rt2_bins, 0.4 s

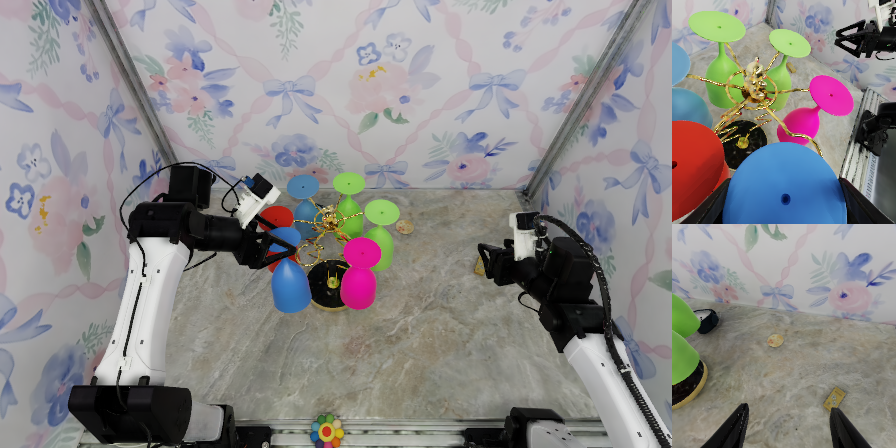R 338 -273 263, 88 24 -41, 23 -97 -7, 60. L 296 174 345, 29 -78 -55, -81 -51 30, 74. Camera -110 62 902, 62 1 -78, 1 -100 -1

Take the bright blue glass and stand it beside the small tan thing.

0 125 146 162 161 91 152 90 114 123 139 109 192 148 79
